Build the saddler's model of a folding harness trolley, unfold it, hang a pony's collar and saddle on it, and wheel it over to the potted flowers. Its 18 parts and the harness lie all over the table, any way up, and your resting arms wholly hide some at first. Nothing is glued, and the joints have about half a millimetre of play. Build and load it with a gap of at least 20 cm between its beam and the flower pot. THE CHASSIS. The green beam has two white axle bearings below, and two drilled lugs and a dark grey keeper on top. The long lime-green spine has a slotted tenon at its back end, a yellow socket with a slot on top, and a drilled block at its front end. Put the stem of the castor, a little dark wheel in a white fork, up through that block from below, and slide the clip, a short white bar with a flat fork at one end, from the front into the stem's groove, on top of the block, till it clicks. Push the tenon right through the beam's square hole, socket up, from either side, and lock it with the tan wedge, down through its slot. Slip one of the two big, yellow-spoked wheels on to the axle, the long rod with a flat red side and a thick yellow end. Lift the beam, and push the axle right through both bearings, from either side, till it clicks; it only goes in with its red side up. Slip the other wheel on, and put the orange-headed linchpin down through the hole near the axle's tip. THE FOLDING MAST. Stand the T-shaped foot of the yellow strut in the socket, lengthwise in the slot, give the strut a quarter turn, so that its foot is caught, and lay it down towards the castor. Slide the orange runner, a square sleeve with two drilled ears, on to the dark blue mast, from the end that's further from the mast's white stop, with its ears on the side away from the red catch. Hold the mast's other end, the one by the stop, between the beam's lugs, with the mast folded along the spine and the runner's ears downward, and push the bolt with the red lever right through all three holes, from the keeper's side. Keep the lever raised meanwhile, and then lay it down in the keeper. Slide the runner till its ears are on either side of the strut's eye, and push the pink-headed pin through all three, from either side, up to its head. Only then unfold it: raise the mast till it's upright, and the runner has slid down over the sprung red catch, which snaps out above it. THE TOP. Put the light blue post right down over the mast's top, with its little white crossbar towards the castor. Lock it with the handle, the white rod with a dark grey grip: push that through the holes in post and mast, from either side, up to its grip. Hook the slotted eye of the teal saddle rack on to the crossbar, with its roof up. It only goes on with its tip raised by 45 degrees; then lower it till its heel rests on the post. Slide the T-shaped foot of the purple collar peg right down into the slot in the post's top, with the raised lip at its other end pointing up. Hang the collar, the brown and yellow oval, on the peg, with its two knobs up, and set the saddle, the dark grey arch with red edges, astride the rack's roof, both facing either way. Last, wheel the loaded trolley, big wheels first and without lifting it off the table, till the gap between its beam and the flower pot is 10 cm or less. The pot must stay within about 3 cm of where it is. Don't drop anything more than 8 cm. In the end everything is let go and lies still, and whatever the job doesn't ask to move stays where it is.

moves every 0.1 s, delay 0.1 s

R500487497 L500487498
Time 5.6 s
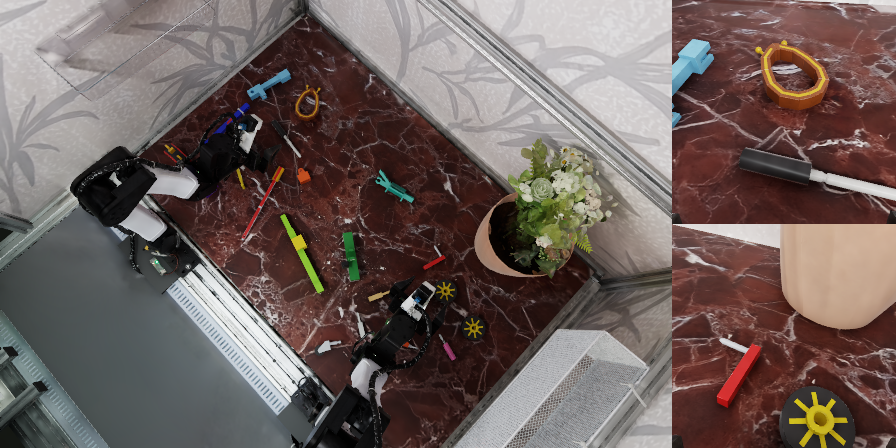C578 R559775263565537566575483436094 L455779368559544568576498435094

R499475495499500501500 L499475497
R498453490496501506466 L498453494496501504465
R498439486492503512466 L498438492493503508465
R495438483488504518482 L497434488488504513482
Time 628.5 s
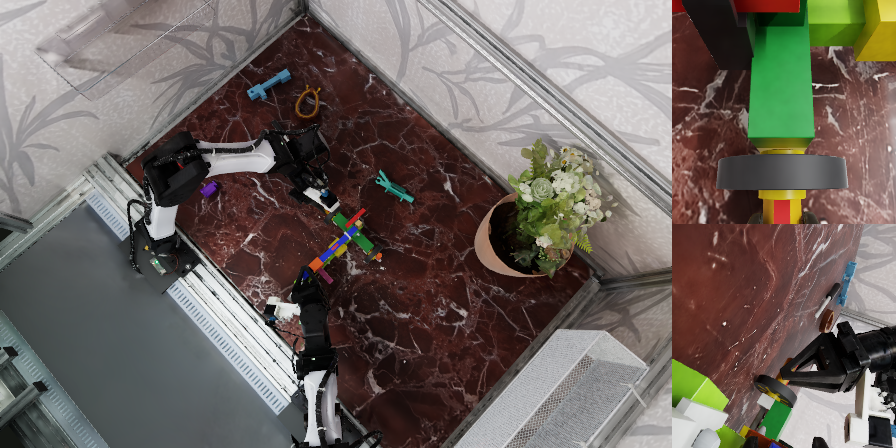C578 R482771276483545588472412539023 L495786317549571450429499430016

R500484504500502510500
R500482504500502511500
R501481504501502511500
R501479504501501511500
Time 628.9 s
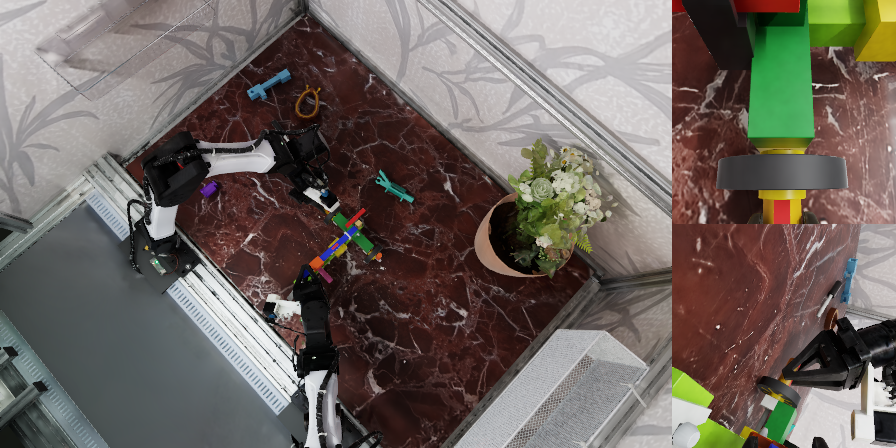C578 R483769276482546587480412543023 L495786317549571450429499430016

R501479503501501511500
R501480503500501511500
R500485501500501508500
R500490500501500506500
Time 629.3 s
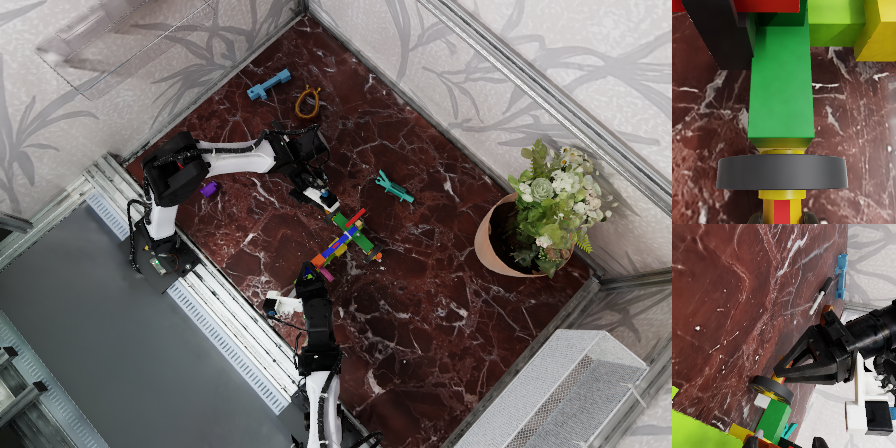C578 R483765277480546587488411544023 L495786317549571450429499430016

R499492500501500504500
R499492500502499503500
R499492500502499502500
R499492500502499502500
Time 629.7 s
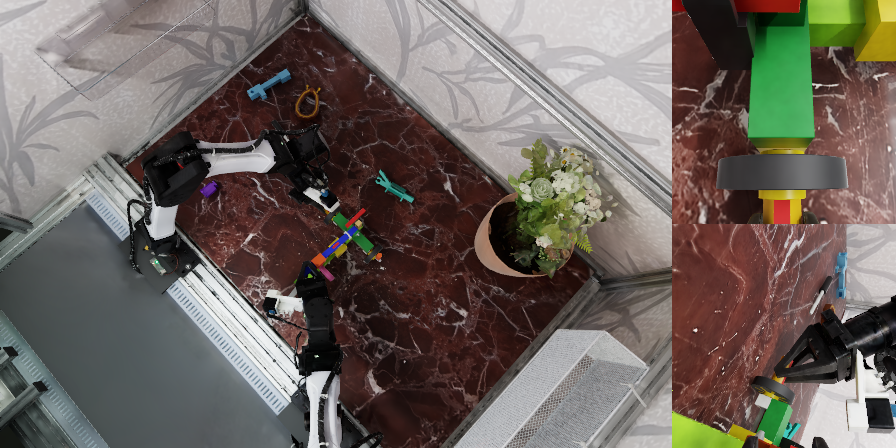C578 R483765277479546586491411545023 L495786317549571450429499430016

R499493500
R500495500
R500497501
hold
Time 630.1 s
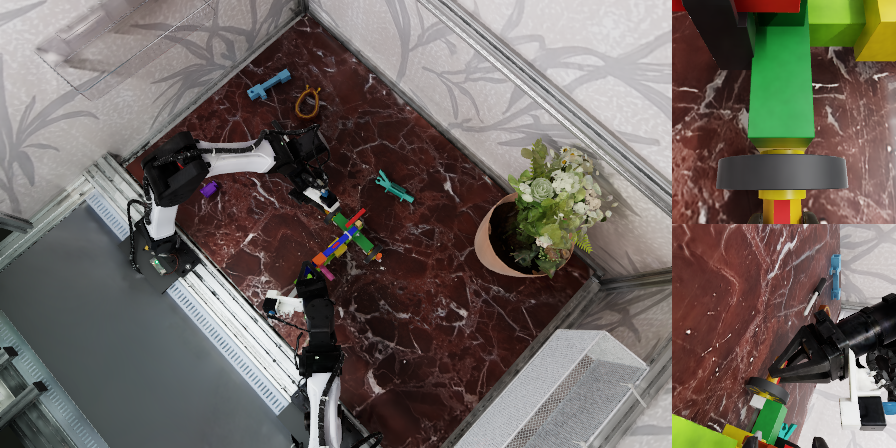C578 R483763277478544587492410544023 L495786317549571450429499430016

hold
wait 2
R502495500499501503504
R504490500498503507500
R505484502497504512500
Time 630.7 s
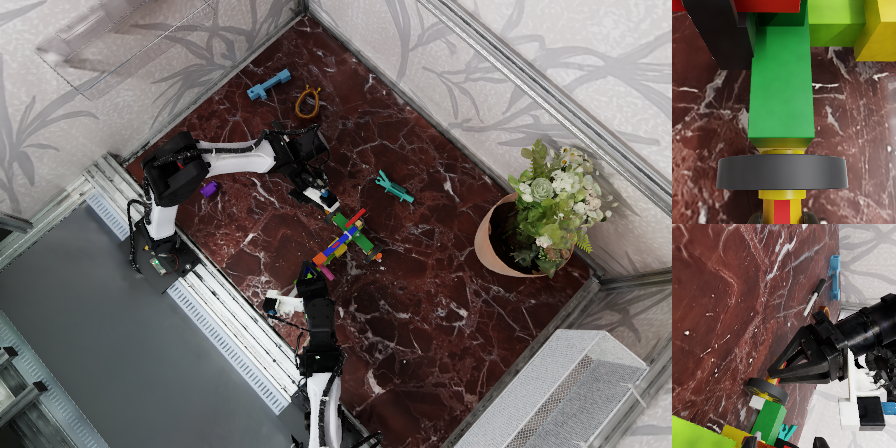C578 R483763277478544587493410544024 L495786317549571450429499430016

R506483502495505515500
R506484503492505517500
R506486503490505519500
R507486504489505520500
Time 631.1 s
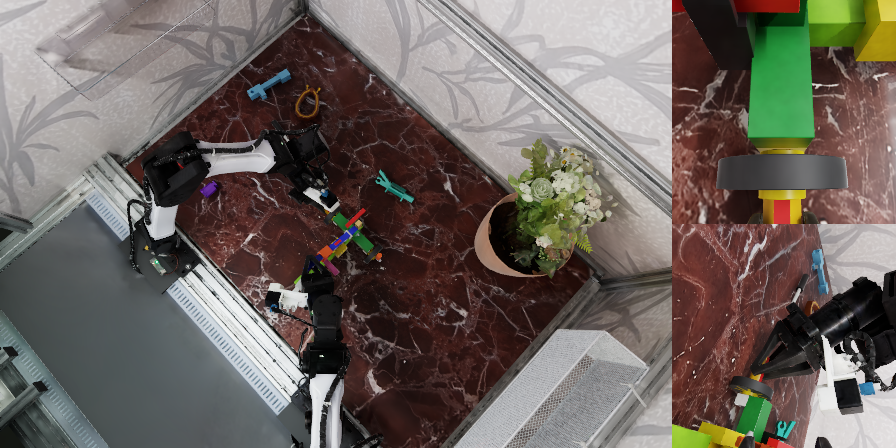C578 R486754280476542587508411545026 L495786317549571450429499430016

R507488504488505521500
R507491505484505521500
R508496506481505520500
R509499506479505519500
